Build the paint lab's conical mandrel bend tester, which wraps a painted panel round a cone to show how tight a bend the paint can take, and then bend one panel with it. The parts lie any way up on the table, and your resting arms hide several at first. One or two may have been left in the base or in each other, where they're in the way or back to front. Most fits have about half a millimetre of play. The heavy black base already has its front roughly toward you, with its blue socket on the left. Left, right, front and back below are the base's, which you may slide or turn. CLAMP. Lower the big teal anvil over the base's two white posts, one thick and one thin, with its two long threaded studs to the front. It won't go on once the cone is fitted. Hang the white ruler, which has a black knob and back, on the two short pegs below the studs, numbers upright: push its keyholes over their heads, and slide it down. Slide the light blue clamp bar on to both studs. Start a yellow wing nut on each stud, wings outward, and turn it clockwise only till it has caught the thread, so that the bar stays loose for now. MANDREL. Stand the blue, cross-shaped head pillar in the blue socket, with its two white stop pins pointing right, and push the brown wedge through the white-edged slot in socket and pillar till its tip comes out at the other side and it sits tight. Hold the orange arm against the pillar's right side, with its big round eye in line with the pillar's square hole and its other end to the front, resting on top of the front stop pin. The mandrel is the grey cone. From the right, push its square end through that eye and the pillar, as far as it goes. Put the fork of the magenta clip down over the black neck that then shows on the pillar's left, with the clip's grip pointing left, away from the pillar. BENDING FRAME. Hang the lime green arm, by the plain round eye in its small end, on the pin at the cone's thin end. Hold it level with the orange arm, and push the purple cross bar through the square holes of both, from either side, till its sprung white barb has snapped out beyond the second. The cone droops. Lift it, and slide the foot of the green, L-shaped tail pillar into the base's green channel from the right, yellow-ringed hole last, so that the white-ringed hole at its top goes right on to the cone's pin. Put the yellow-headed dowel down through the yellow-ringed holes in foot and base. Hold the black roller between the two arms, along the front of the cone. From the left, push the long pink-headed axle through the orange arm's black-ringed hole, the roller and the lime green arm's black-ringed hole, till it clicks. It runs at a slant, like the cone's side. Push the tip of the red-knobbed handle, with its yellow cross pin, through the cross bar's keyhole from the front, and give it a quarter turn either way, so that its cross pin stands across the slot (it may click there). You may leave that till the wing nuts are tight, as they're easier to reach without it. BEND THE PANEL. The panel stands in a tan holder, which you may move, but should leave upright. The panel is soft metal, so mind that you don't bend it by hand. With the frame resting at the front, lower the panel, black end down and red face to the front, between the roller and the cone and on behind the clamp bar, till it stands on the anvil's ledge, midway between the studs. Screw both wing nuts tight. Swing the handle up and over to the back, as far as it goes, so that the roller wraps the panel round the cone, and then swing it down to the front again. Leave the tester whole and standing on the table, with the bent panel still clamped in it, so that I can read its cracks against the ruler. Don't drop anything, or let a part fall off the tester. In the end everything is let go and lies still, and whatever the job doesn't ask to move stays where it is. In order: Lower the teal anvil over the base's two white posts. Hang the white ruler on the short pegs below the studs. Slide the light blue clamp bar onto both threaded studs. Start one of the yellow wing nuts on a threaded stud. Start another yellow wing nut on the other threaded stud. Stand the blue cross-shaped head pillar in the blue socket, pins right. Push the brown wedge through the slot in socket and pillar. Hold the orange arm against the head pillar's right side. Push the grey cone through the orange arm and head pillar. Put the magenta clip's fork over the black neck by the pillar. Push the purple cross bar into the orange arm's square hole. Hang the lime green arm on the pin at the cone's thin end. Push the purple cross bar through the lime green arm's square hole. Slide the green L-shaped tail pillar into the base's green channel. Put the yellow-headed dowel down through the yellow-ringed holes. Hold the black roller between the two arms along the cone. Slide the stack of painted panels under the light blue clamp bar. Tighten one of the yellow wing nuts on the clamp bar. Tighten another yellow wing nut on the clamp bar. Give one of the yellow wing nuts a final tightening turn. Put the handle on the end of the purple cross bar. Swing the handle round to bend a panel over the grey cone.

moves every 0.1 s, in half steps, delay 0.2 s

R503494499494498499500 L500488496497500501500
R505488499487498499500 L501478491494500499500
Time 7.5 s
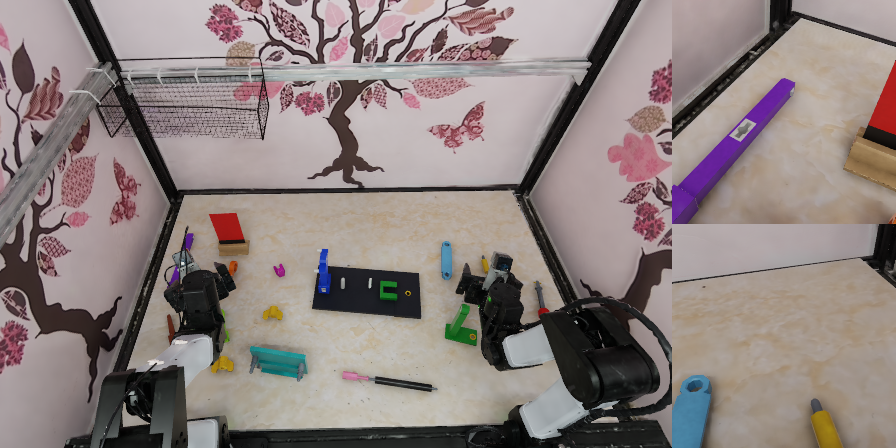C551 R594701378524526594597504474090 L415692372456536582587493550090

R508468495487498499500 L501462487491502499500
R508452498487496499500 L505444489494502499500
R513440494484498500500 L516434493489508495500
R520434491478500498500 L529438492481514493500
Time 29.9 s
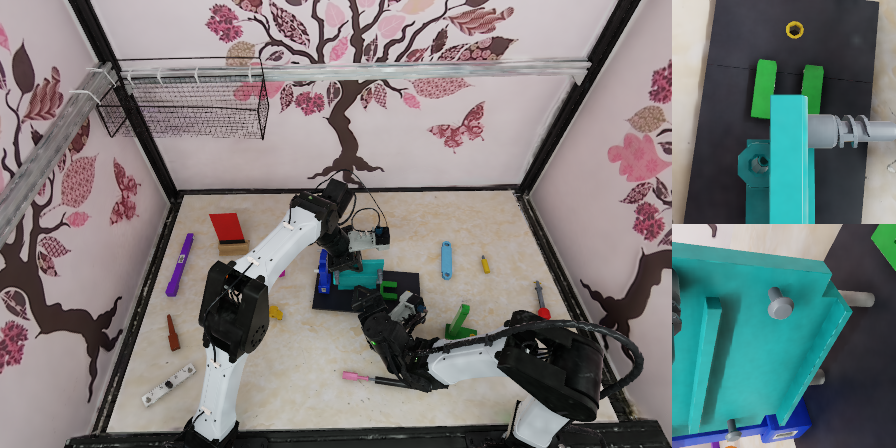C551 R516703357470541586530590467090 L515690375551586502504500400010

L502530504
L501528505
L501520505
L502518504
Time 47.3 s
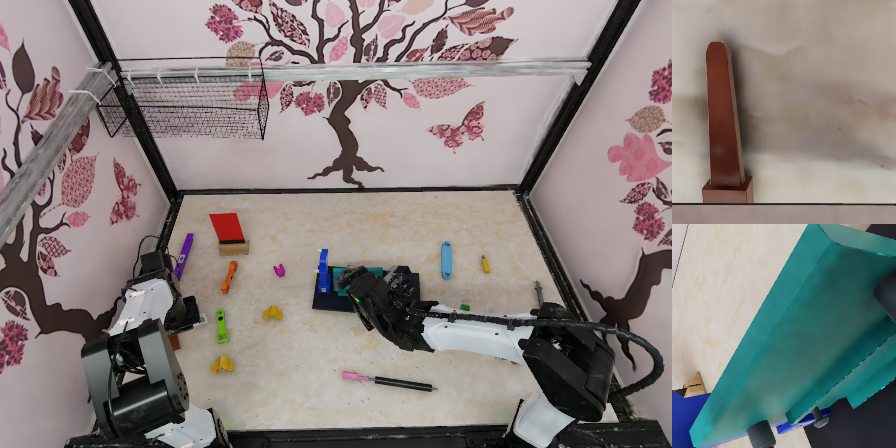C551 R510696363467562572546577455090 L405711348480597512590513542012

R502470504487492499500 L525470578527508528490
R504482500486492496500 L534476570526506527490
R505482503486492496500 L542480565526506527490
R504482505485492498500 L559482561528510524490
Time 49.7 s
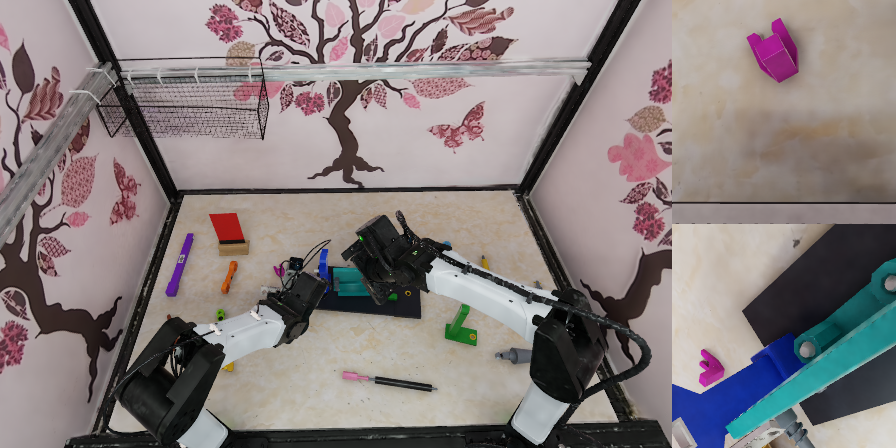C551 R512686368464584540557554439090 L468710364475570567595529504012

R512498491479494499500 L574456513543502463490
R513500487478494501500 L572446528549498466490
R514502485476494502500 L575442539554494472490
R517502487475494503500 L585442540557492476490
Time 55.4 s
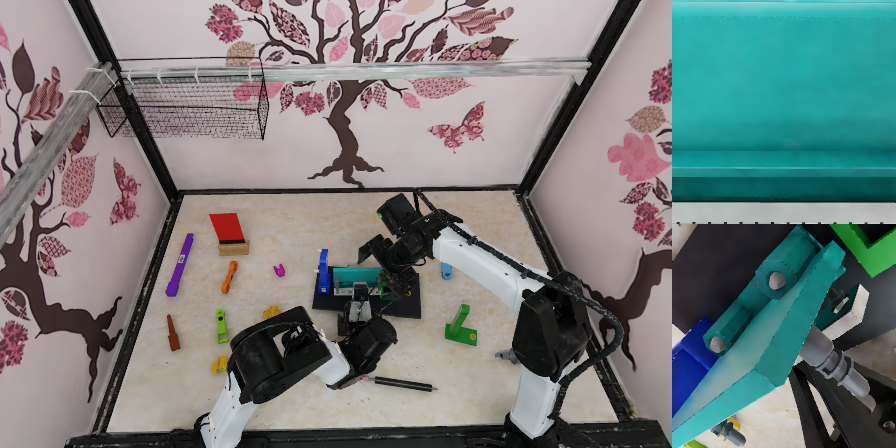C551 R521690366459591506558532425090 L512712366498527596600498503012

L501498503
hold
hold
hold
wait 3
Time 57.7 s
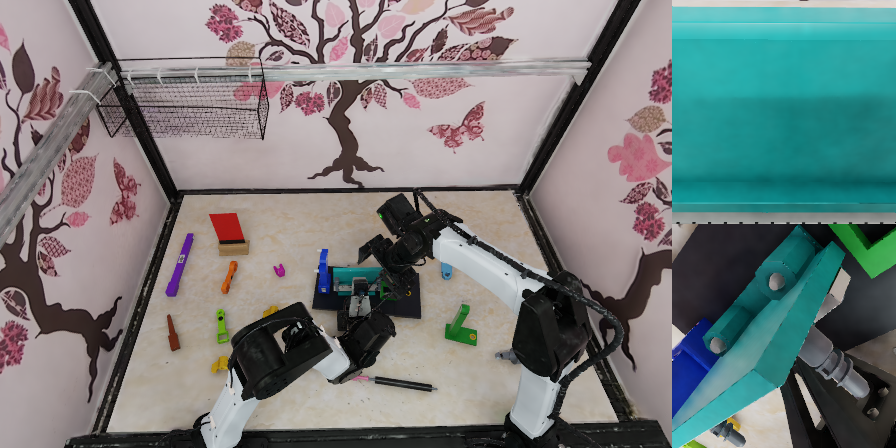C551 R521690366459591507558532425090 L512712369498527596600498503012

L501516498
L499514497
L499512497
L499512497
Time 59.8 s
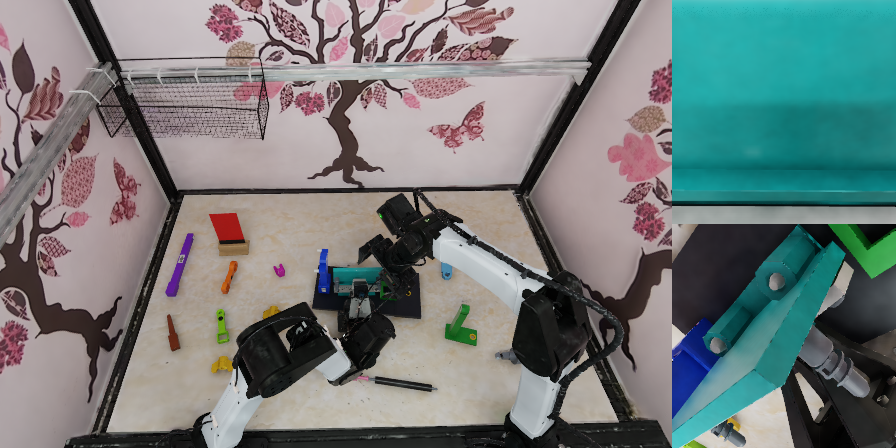C551 R521690366459591507558532425090 L512713369497526597600498503022

L503494499
L503494499
L503494499
L503494499
L502494501
L502494501
L502494501
L502494501
L502494501
L500494500
L500496500
L500496500
L500496500
L500496500
R516494512507490493500 L492496486500496500500
R531490526516480486500 L486494473500494500500
R550488540517476480471 L488492458
R562488552518476478471 L487496445498496503500
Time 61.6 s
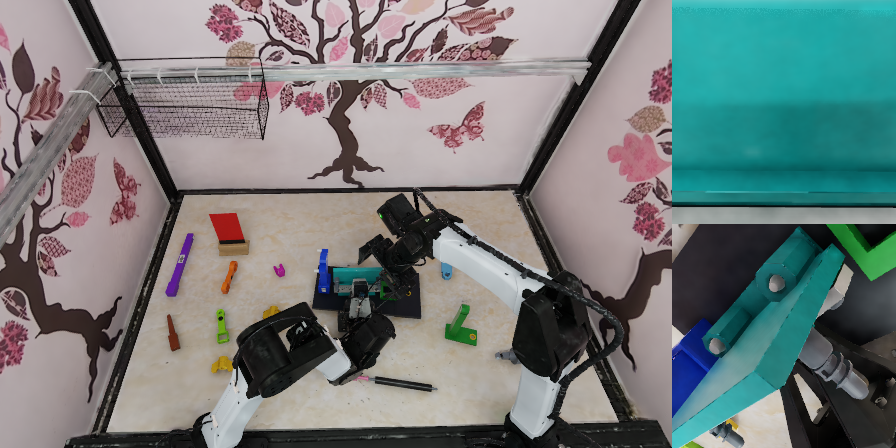C551 R522690366460591507560532427090 L512712369497525597600497504022

R573498554514474473485 L490502443496500507500
R580512546507472469500 L488504446498500508500
R566518533503474472500 L486506458498498508500
R570520527501472472500 L482510472498496508500
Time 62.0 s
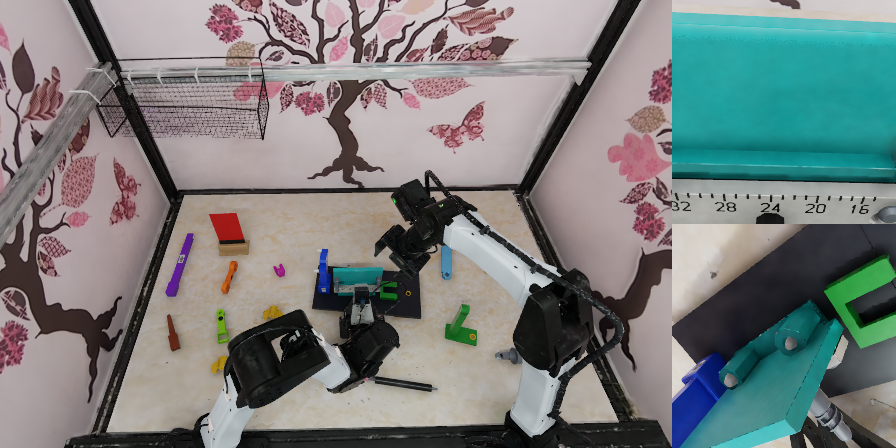C551 R532686374467593513570533436061 L514709363500525597600494502022

R576520525499468471500 L480514483496494510500
R573518526500470474500 L478516489498494511500
R579528525496470472500 L478516489498494511500
R578536517493468473500 L481514489499496509500
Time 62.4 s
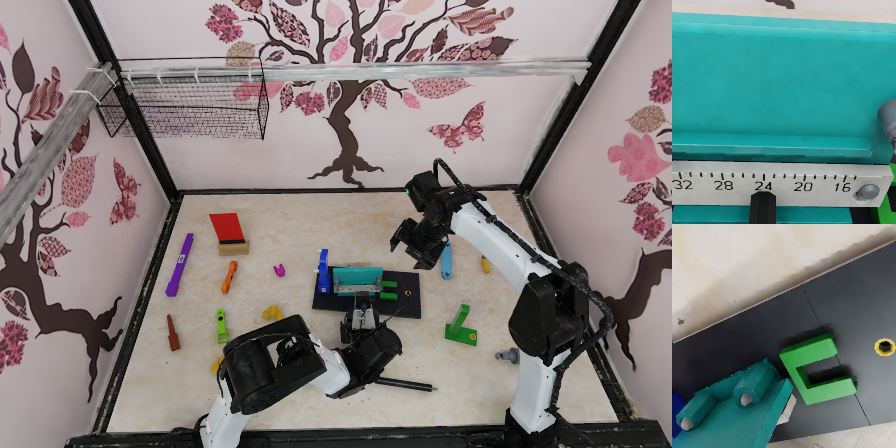C551 R543687379477597512580526446061 L514708360500525597600493501022

R575540515492468471500 L481514489499496509500
R579544513491466473500 L485514491498496508500
R583546511490464475500 L490510494
R580544511490464475500 L495506497
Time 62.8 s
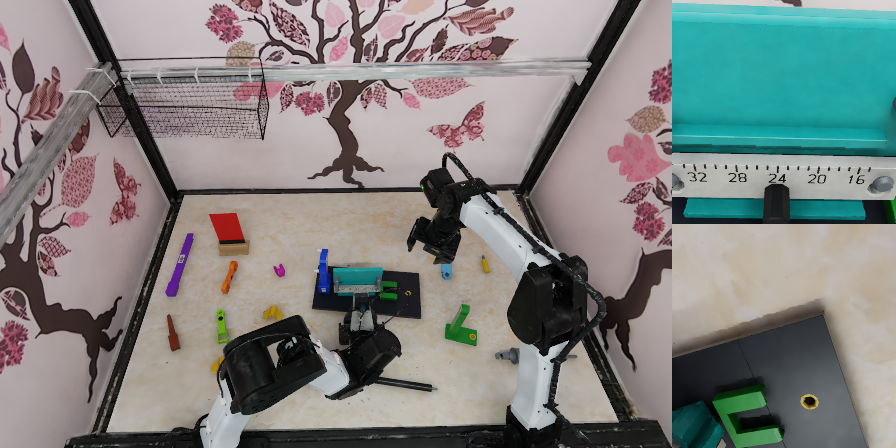C551 R555691383488599508589515457061 L513709360498525597600496503022

R578544510487466478500
R569542509488470481500
R559538508489474484500
R539526505491482488500
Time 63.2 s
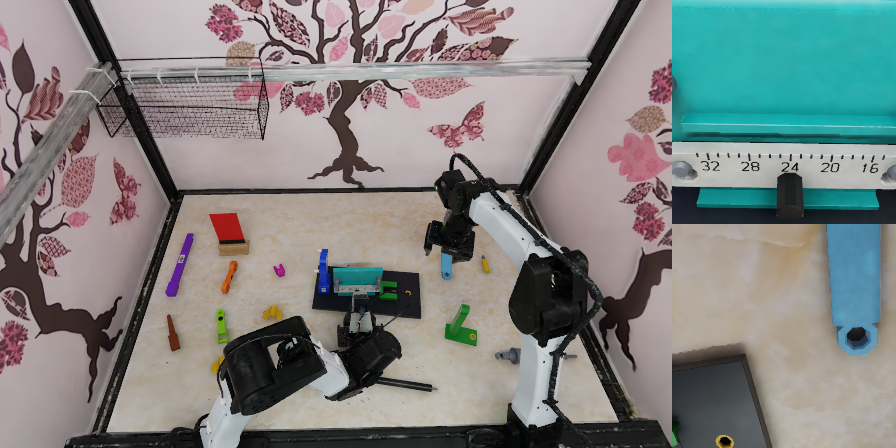C551 R567696385497600505595504470061 L512710359497526597600498504022

R528528503491488492500
R521530504491494495500
R521534504492498498500
R521532504492500498500
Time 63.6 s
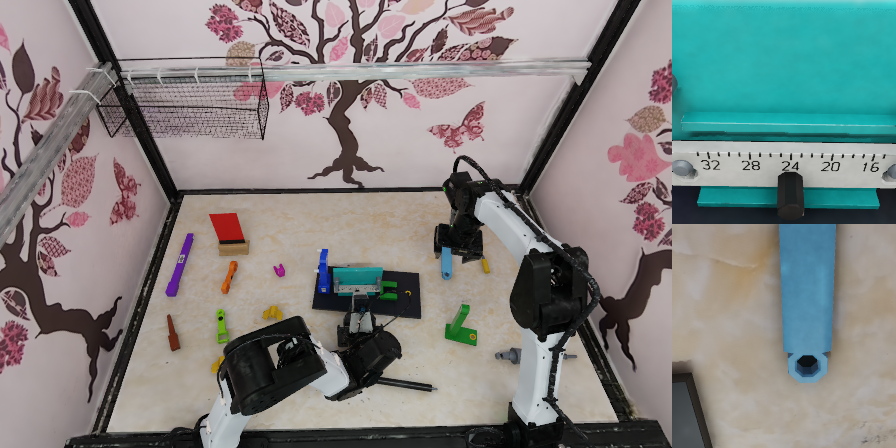C551 R573699387501600503597499478061 L512710359497526597600498504022

R514534499492498498500
R508540495490498496500
R504544490489498498500
R504544490489500498500
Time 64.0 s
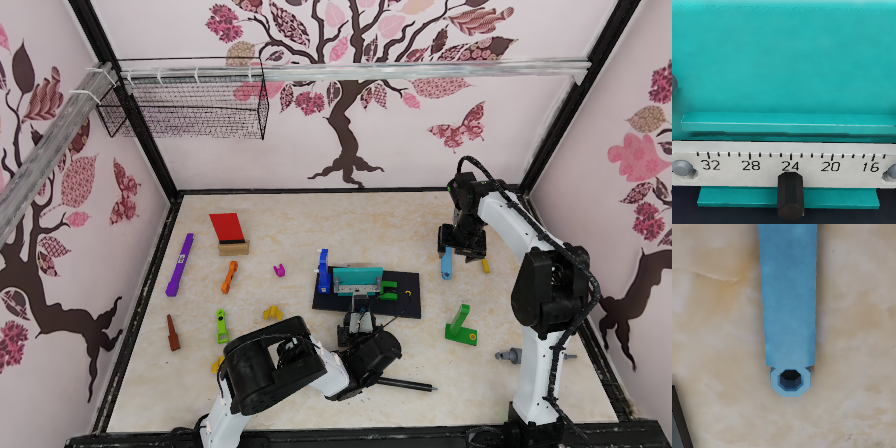C551 R576700388502600503598499478061 L512710359497526597600498504022

R504540490489500498500
R502532492492500498500
R501528494492500498500
R501526494492500498500
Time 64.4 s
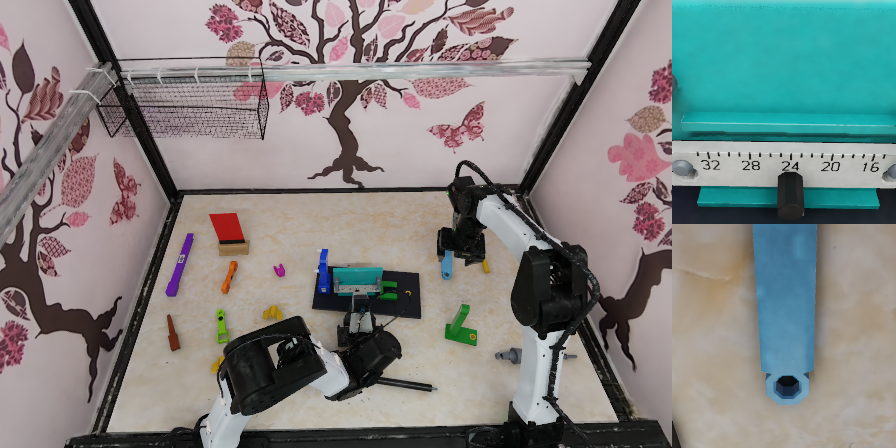C551 R576703387502600502598499478061 L512710359497526597600498504022

R501522494492500498500
R501522494491500499500
R502522492489500498500
R502520492491500499500
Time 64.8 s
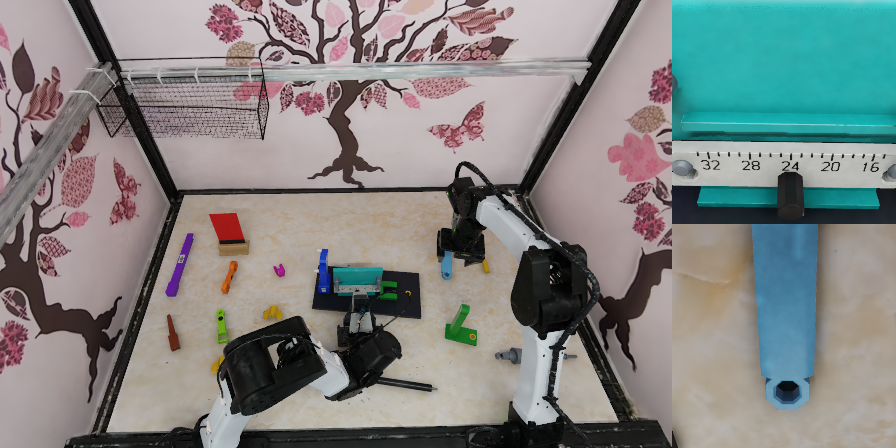C551 R576704387502600502598499478061 L512710359497526597600498504022

R501510494494500499500
hold
R501496498
R500496500
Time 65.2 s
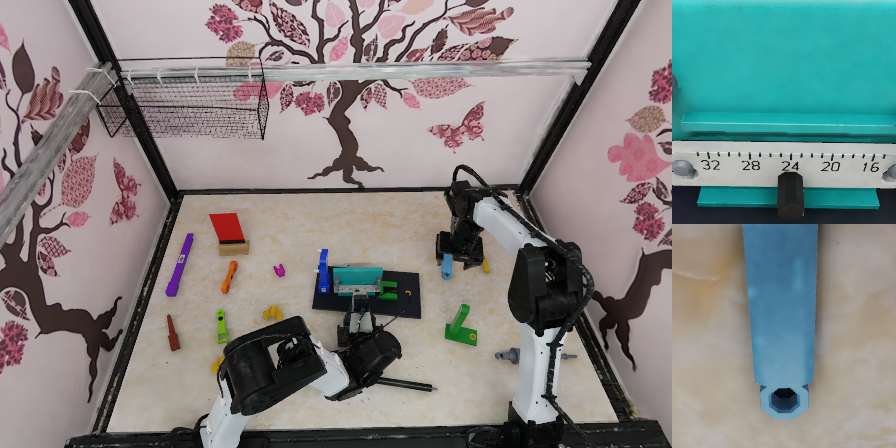C551 R576707387503600498598497479061 L512710359497526597600498504022

R501496503
R501496503
R500496504
hold
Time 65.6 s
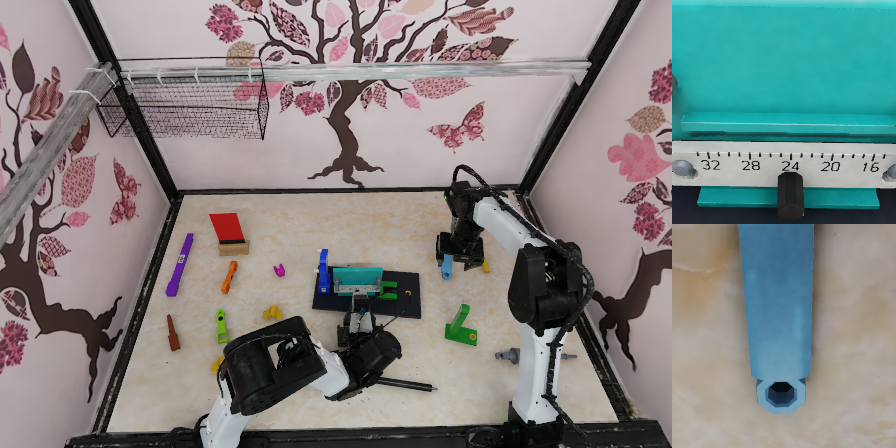C551 R576707386503600497598497479061 L512710359497526597600498504022

hold
hold
hold
hold
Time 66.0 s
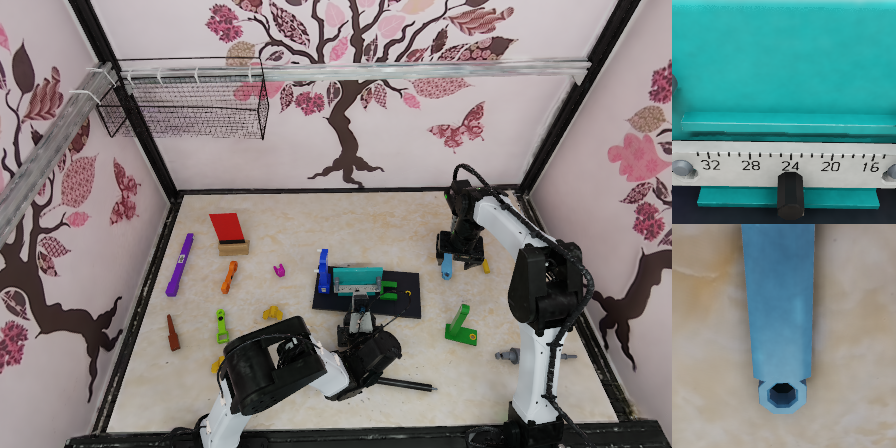C551 R576706386503600498598497479061 L512710359497526597600498504022

R498518508504500500500
R495536516506498501500
R495552511
R497558501500500500500
R498554496
R497536501
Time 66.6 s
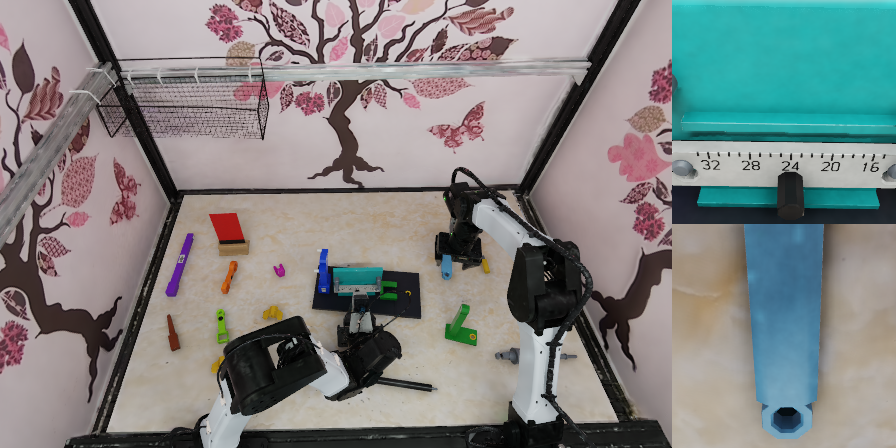C551 R576710388503600500598497479061 L512710359497526597600498504022

R497528501
R498526499
R498530496
R499530495498500499500
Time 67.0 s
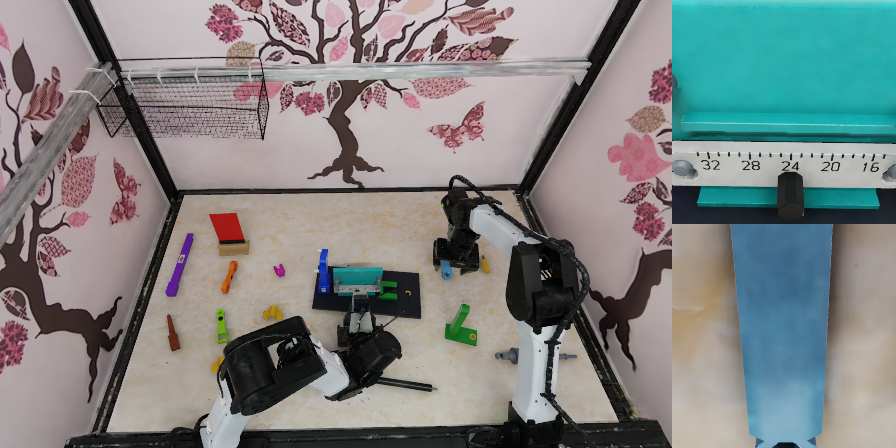C551 R576715388503600500598497479061 L512710359497526597600498504022

R499528495
R500530493
R500526493
R499520495
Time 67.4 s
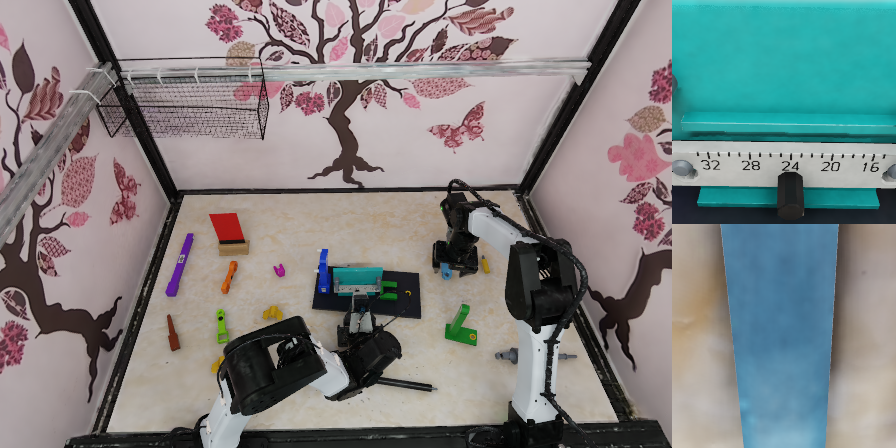C551 R576718387503600499598497479061 L512710359497526597600498504022

R498516496
R499512495
R498512492
R500510493
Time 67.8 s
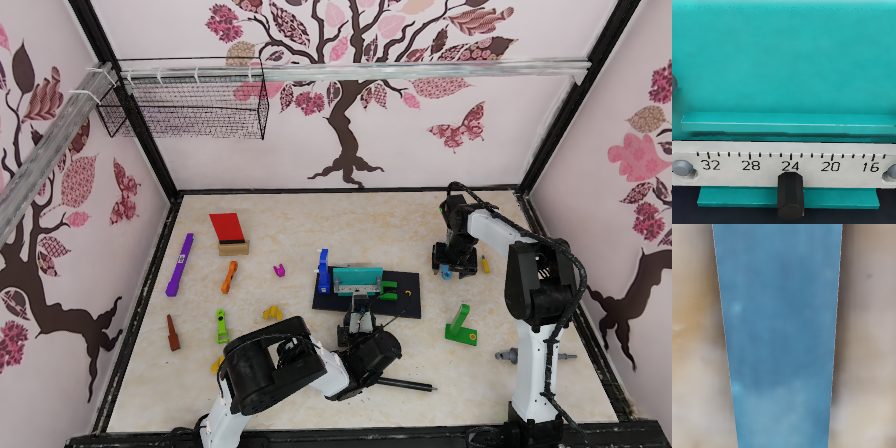C551 R576720387503600500598497479061 L512710359497526597600498504022

R499504497
hold
R500500500499500502460
R500500500499500502460
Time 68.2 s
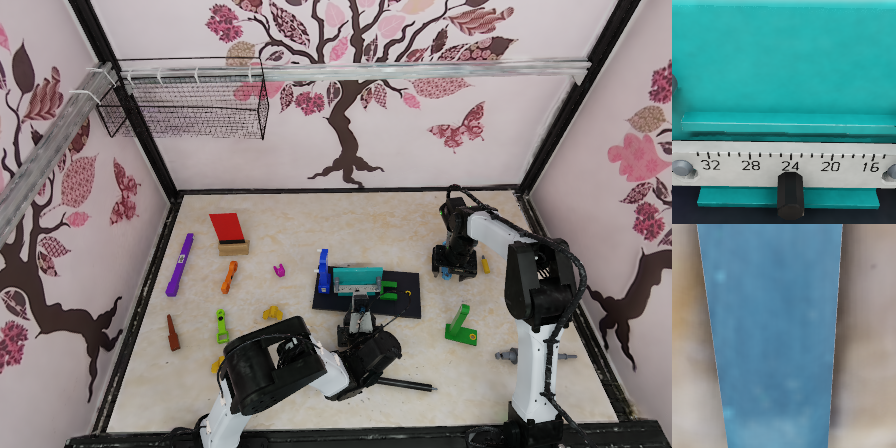C551 R576721386503600499598497479061 L512710359497526597600498504022

R498500499499500502460
R497500498499500502476
R498500499499500502477
R498500499500500500477
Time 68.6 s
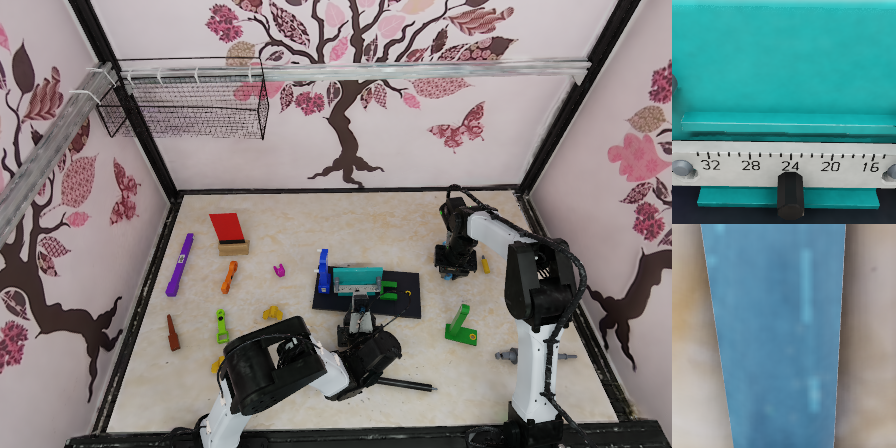C551 R576721387503600499598497479024 L512710359497526597600498504022

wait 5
R502470504503502499490 L499500506496502500500
R502440508507504500490 L496502510491506499500
R496432526518508497490 L500494512489508498500
R489426545529514494490 L503484511490508496500
R481432566545518495490 L500482512489506498500
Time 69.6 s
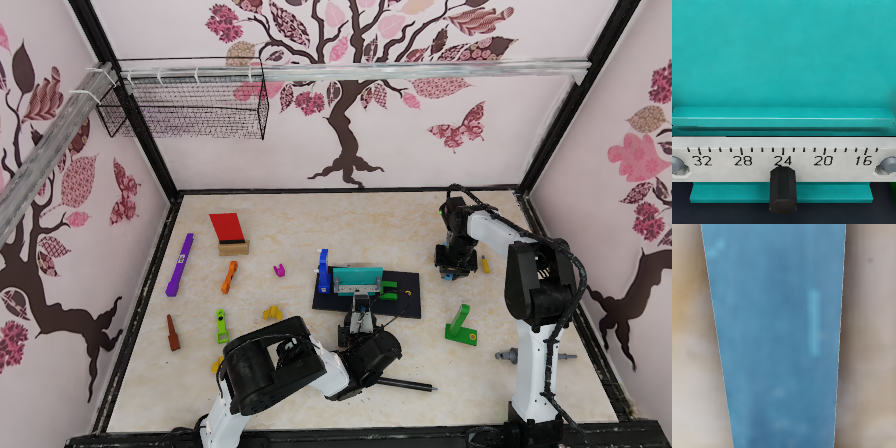C551 R577720386503600498598496478024 L513710359499528596600497502022

R471436586557520495490 L499486509488508500500
R464440593565522497490 L496486510487508499500
R463444592567524498490 L496482510486510496500
R460442588568526504490 L493478507486510496500
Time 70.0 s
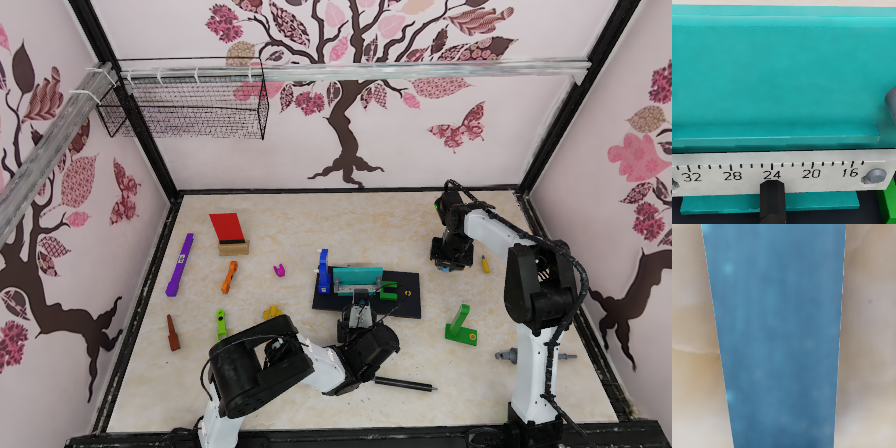C551 R573716392507599511596497472024 L513707360504532595600496498022

R456432591571526506490 L492478505483510497500
R453420588573526512490 L490480501483510497500
R449408588575526515490 L489482498480512497500
R448400581576526518490 L488480497480512497500
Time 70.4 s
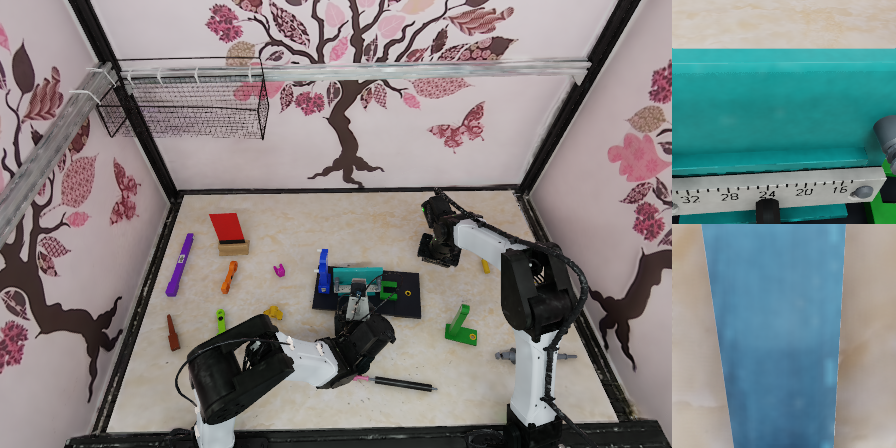C551 R567717399509594532593503463024 L513703361509537592599493493022

R449394576574526521490 L484478495479512496500
R448388569574526524490 L484478492480512495500
R450382563574526529490 L483478490480512495500
R451376554575526531490 L482480487480512495500
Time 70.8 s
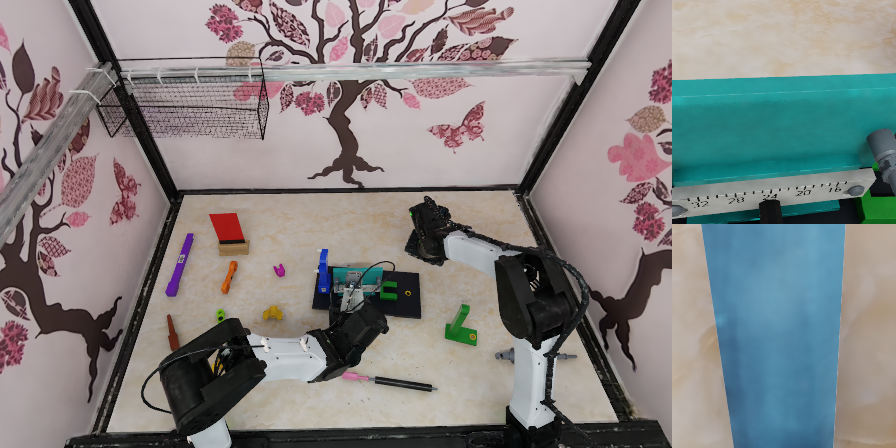C551 R559714405509585552589517458024 L511699360516545588599489488022

R453368551574524536490 L479480485480512495500
R454362545573524538490 L477482484478512494500
R455356538573524542490 L475482483478512494500
R456354530572522544490 L476486481478512494500
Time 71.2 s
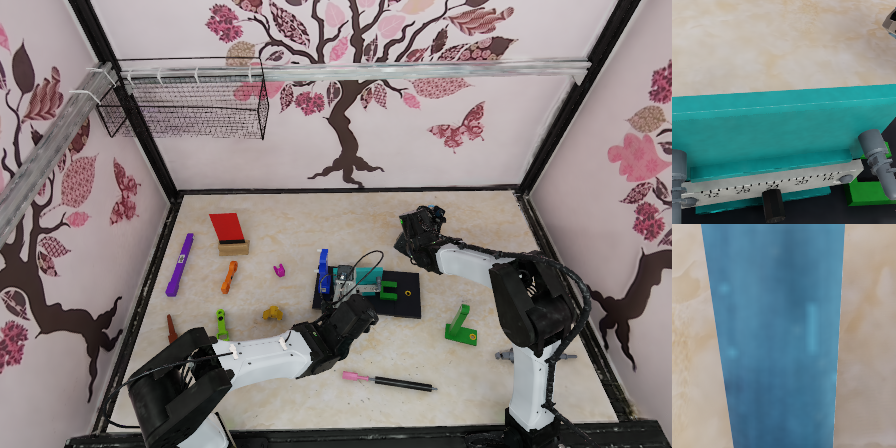C551 R552710407506572569583535456024 L509694359523551583597484483022

R459352522570522547490 L476490481478514494500
R463350515569522549490 L478490479479514492500
R467348508568520551490 L479490478479514492500
R471348501565520554490 L480494479481514493500
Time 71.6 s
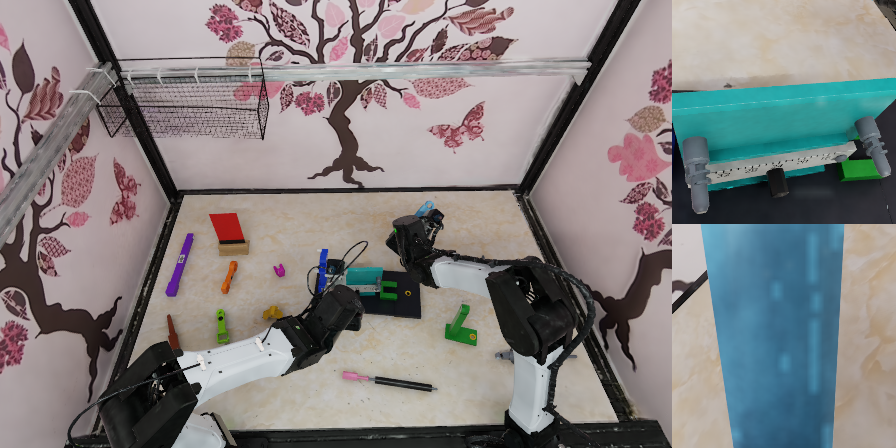C551 R545703408503557582573555460024 L505690356530557577595477480022

R474348493564518556490 L482498484481516493500
R478348486563518557490 L482500487482516491500
R482348480562516559490 L482500487482516491500
R487352476561516561490 L486496484485516491500
